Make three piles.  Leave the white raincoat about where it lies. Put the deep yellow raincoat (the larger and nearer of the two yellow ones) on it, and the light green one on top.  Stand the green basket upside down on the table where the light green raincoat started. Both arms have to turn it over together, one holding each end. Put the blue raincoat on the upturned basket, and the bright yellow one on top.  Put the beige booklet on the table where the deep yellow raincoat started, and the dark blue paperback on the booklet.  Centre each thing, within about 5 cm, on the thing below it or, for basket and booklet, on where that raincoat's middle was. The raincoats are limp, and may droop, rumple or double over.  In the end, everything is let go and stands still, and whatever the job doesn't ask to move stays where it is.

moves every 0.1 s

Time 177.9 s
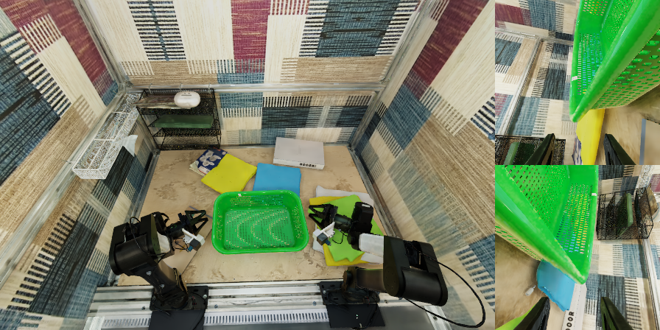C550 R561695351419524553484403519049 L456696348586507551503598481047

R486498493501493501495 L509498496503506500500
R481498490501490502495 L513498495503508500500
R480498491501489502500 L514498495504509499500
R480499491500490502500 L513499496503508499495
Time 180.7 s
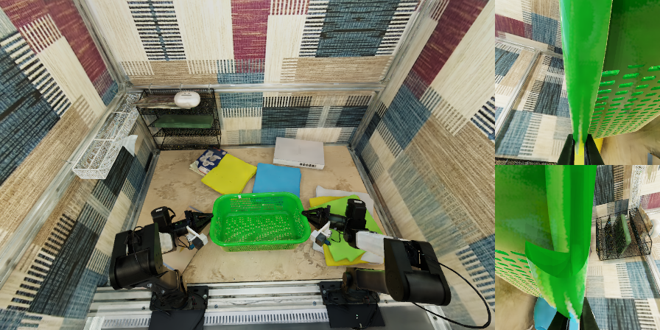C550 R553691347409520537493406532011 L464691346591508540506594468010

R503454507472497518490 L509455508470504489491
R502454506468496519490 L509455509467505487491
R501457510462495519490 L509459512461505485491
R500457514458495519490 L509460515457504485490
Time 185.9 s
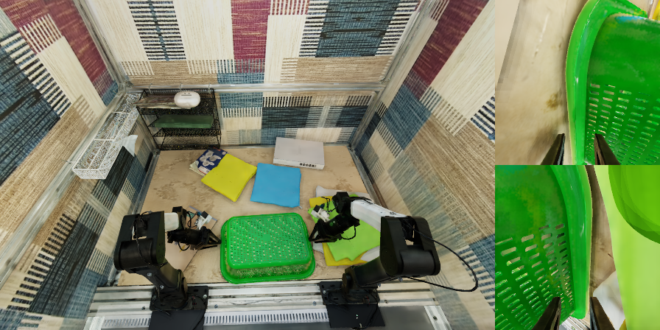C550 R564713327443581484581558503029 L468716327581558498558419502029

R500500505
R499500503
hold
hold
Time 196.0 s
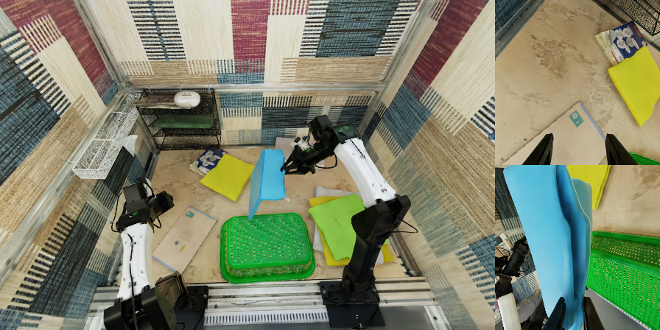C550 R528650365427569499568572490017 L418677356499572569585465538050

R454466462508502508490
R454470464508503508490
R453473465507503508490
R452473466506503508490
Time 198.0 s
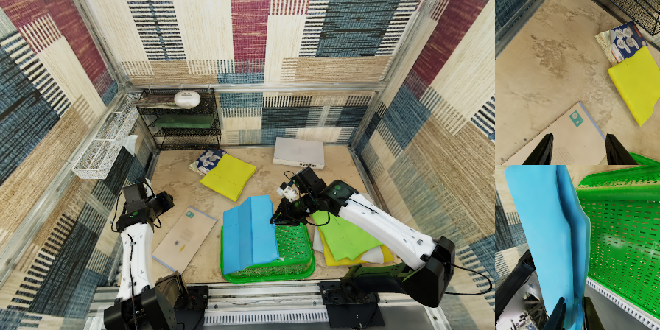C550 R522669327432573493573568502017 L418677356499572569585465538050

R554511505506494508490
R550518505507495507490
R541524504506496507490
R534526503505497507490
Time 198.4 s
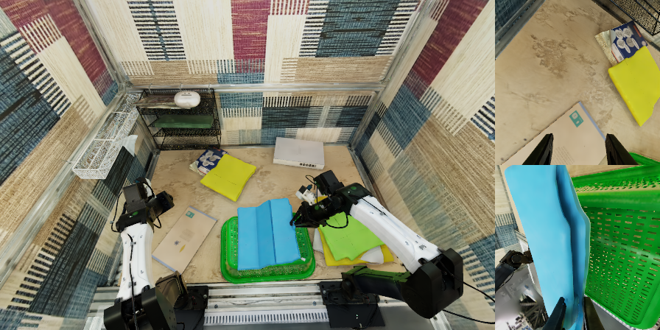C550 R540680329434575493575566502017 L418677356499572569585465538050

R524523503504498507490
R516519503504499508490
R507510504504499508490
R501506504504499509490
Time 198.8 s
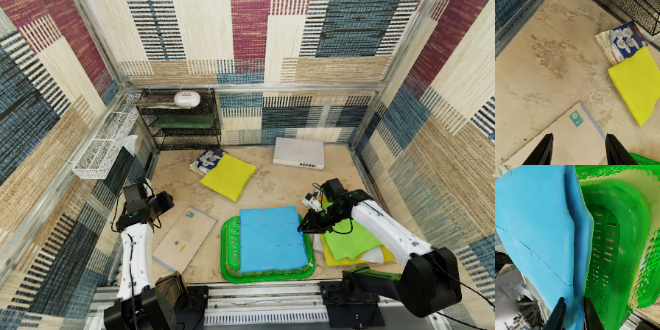C550 R547689327436576492577564501016 L418677356499572569585465538050

R498498506504500509490
R497493506504500509490
R496490507503501509534
R496490506503501509534
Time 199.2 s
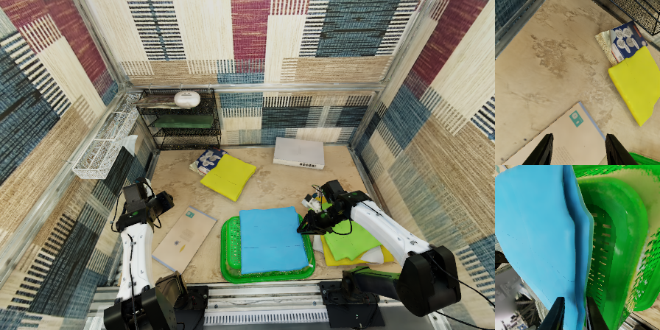C550 R547691327436576491576565503035 L418677356499572569585465538050

R496490506503501509528
R497490507503502509500
R497491505503501507500
R497493503502501505500
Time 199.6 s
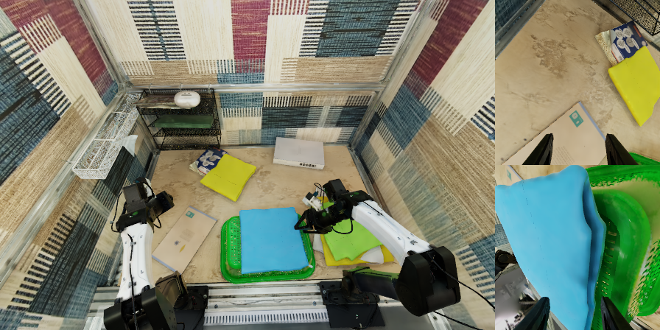C550 R546689329432573493573569503050 L418677356499572569585465538050

R497495500501500503500
R499497499
hold
hold
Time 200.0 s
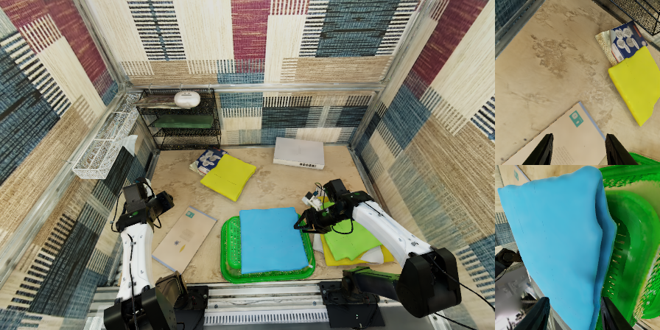C550 R546688329430571494571570504050 L418677356499572569585465538050

hold
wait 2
R515497495497500487500 L506502505499514510500
R530493489495500475500 L512505510497527520500
R539470509505505475500 L520509517496539527500
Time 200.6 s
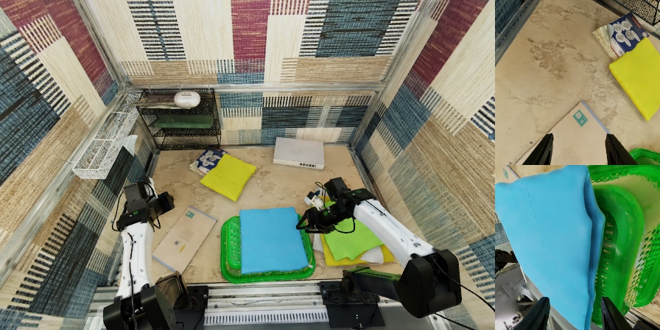C550 R549686328437577494577563502050 L420678357501574568592474528050

R542452530516510479500 L526511523496547530500
R558462542524521482500 L528508527499550531500
R573479545526529483500 L529506528501552532500
R584496544525533483500 L530506528503553532500
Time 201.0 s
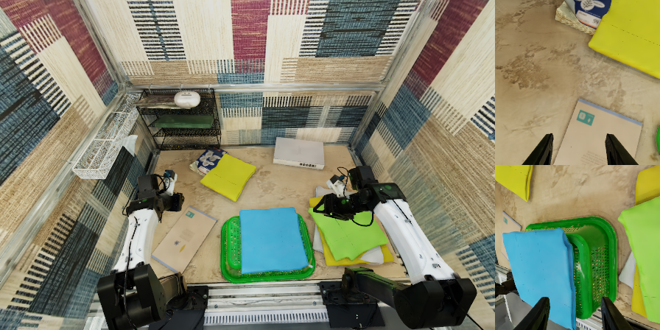C550 R567674340451583526586551495050 L428684363511579560598501481050

R586500548526533483500 L530506529505554531500
R584501550526530483500 L529507530507554531500
R584498550526528482500 L530508530508554530500
R577497546523523483500 L532508530510554530500
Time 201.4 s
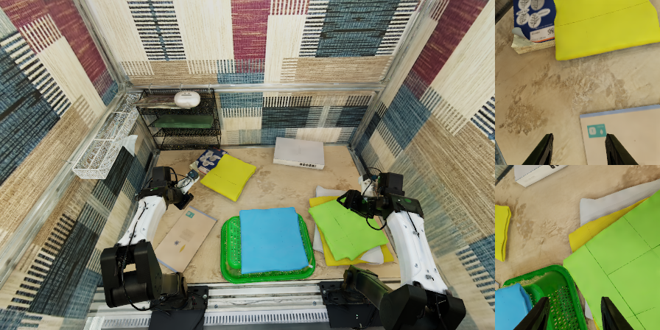C550 R592677351477580555587543474050 L437689370519582554571526435050

R570496541520520484500 L532508530511554529500
R556498533515514486500 L531508530512554529500
R545501526510511489500 L531509531513554529500
R529500519506507492500 L531510530513553527505
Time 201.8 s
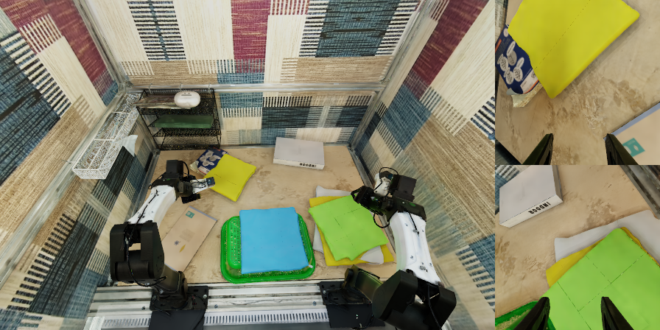C550 R607678357492574566586539467050 L445692377524583550527544414050

R519498513504504494500 L533511529513552526500
R512496510503503495500 L530511526512546523500
R510497508502502495500 L529511523511541520500
R509498507502502496500 L524509518508532515500
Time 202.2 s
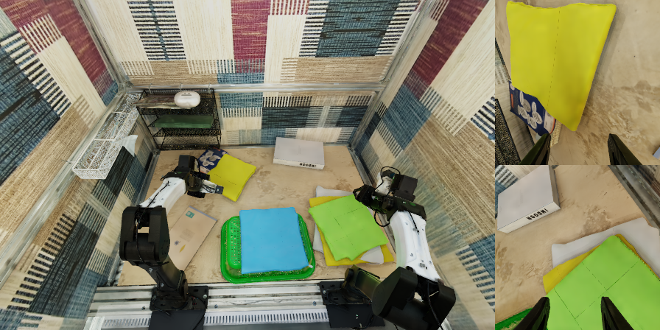C550 R609678359495573568586538466050 L454696384528584547476553419054

R508499507502502496500 L520508515506525511500
R507498506501502497500 L514505510504516506500
R505499504 L510503506502509503500
R503499502 L508502504501505501500
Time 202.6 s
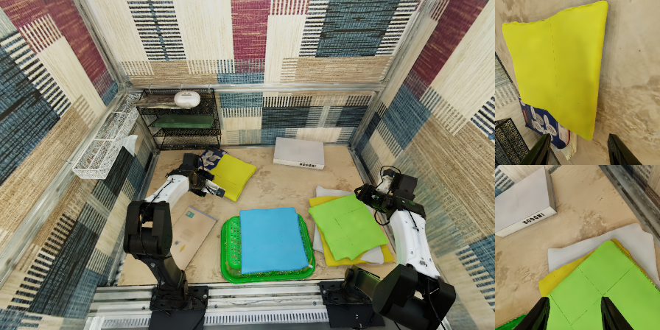C550 R611678360498573568586535464050 L457698387529584546456555429055

R501498501 L508502503500504500500
R500497501 L508502502499503500500
R499497501 L508503502
R499497500 L507503501
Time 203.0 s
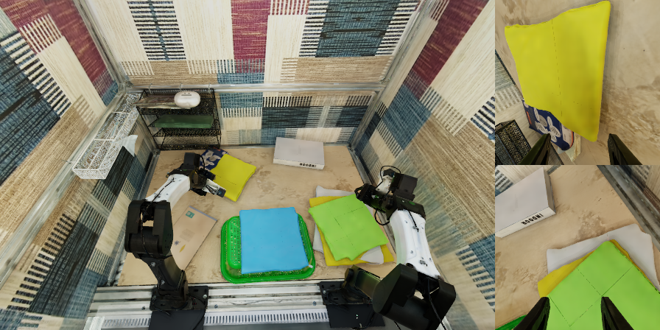C550 R612678360499573568587535464050 L458698388530583546454555430055

R500498500 L504503499
R500497500 L501502498
R499497500 L501501498
R499498500
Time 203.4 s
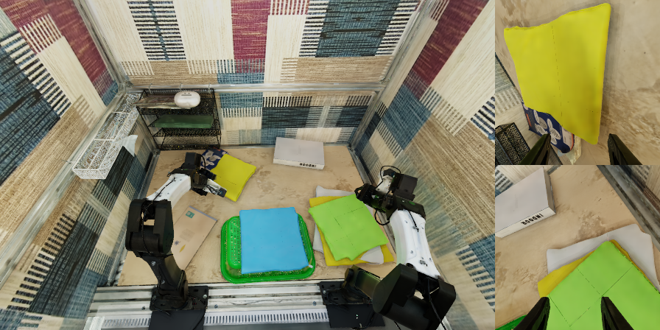C550 R612678360499573569587535464050 L458698388530584546454555430055

R499498500
hold
hold
hold
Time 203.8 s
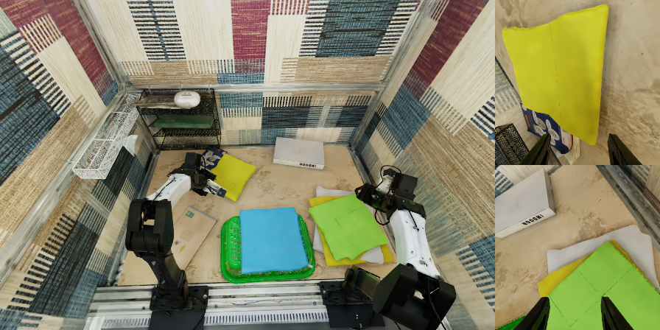C550 R612678361499573569587535464050 L458698388530584545454554430055

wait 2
L503515505507499496500
L504530510513498493500
L504537509512498493500
L503532510509498495500
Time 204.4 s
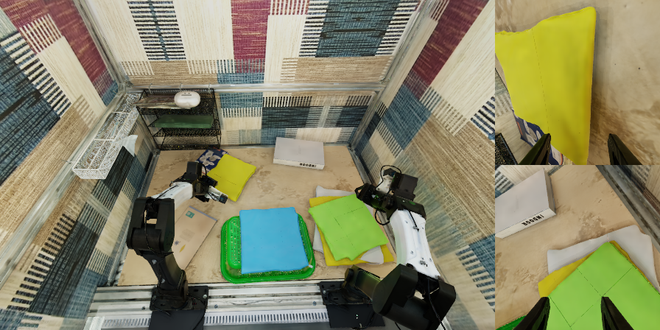C550 R612677361499572569587535464050 L460709387533581548456558432055

L502518516509498497500
L501513515508498498500
L501520507504499498500
L500527499500499499500
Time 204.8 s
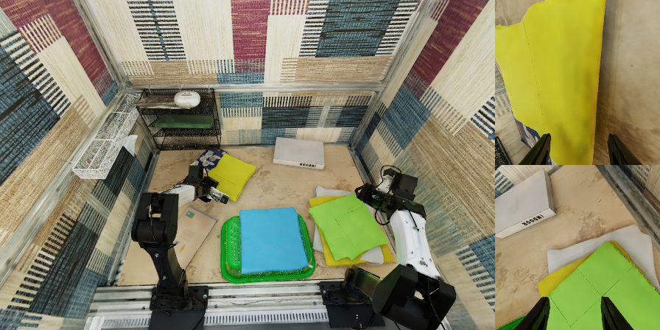C550 R612677361499573569587535464050 L460714391534578552457563435055

L501522498
L501513500
L501511500500498499491
L501513499499498500491
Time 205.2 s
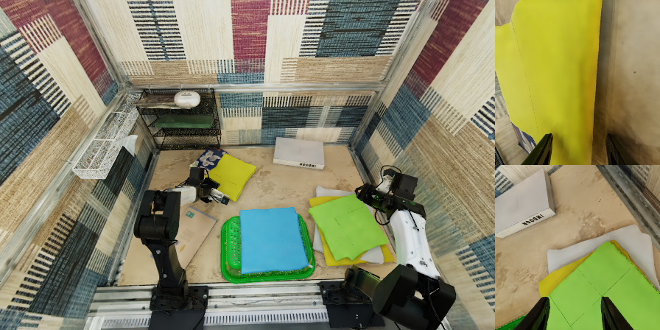C550 R612677360499573569586535464050 L461716392535577554458564436049

L501514499498498500486
L501514499498498500491
L501514500498499500488
L501514500498499501492
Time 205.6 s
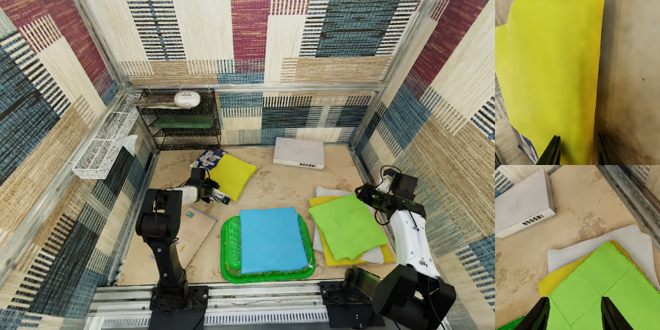C550 R612677360499573569586535464050 L462718393536576554458565436033

L499516496497498501466
L497517492496498501470
L496520488494498502478
L496522486492498502480
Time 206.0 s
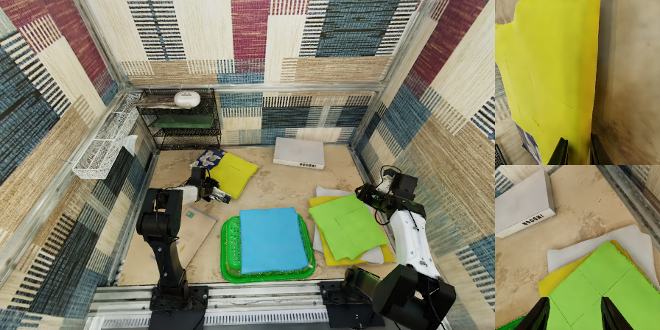C550 R612677360499573569586535464050 L463717395537574556459567438021

L497514490493498502480
L499506494494498502480
L499506494494498502490
L498508493495498502490
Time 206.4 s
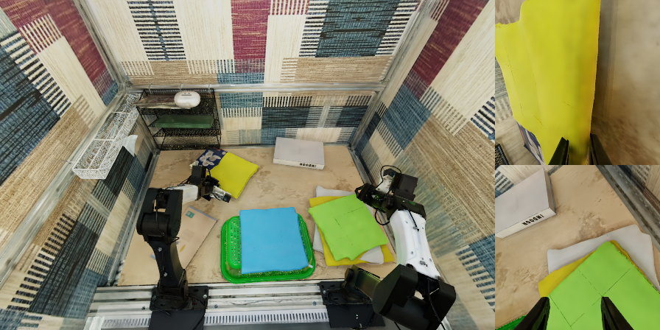C550 R612677360499573569586535464050 L463716396537575555458566438019

L497511491495498502490
L497511491495498502490
L497512491495498502490
L497512491495498502490
L497511491495498502490
L497511491495498502490
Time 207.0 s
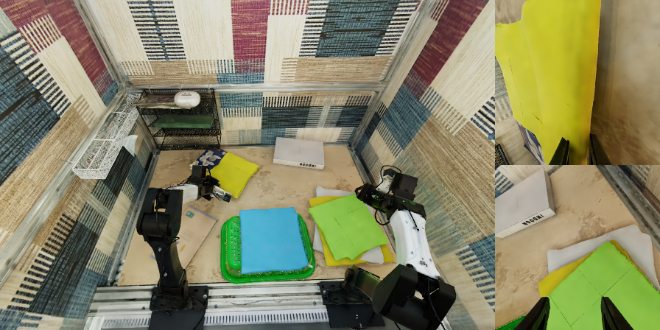C550 R612677360499573569586535464050 L463715396537575555459566438019

L497511491495498502490
L497510492496499502490
L497510492496499502490
L497509492496499501490
L497510492496499502490
L497509492496499501490
L497509492496499501490
L497509492496499501490
L497509492496499501490
L497509493496499501490
L497509493496500502490
L497509493496500502490
L497507489494499502490
L497504486493500502490
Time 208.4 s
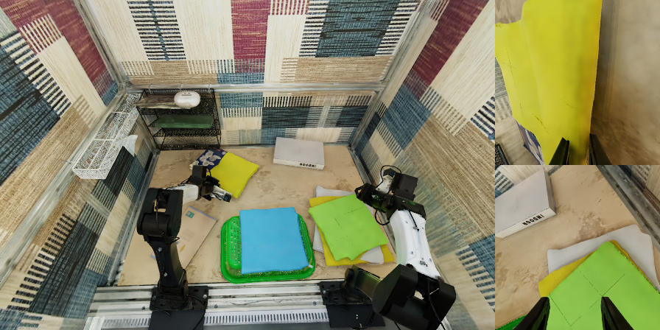C550 R612677360499573569586535464050 L463716396537575555459566437019

L496495484492500502490
L496486483491500501490
L497469484492500500490
L498453488496501499490
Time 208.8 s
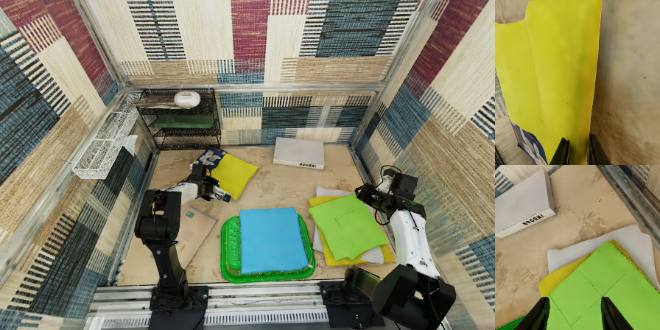C550 R612677360499573569586535464050 L463714392534579551458561433018

L498436493500501497490
L500420500506501495490
L501401511514501493490
L502389516519501491490
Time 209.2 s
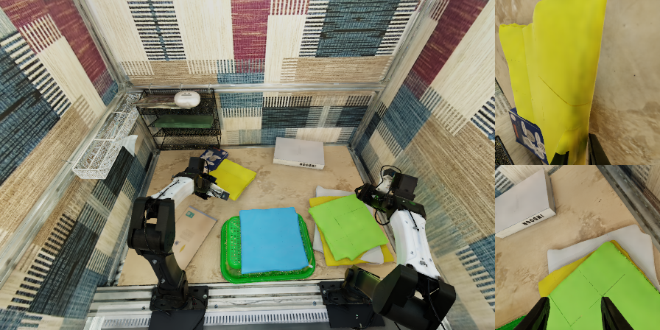C550 R612677360499573569586535464050 L462701386532584543458553427018

L501385516520500490490
L500386514520499490490
L499387513520496490490
L500386511521494490490
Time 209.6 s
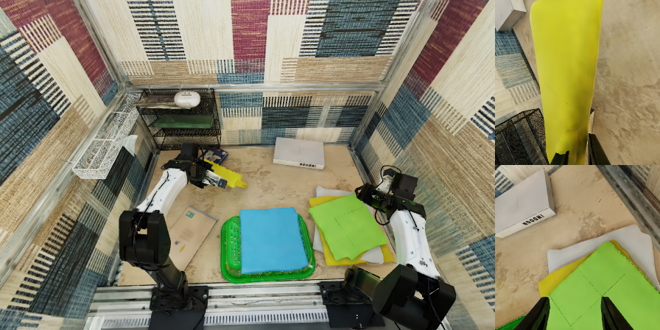C550 R612677360499573569586535464050 L461678387534580549462559429018

L505388507522490492490
L509389504523487493490
L521398496522483495490
L531405491521481495490
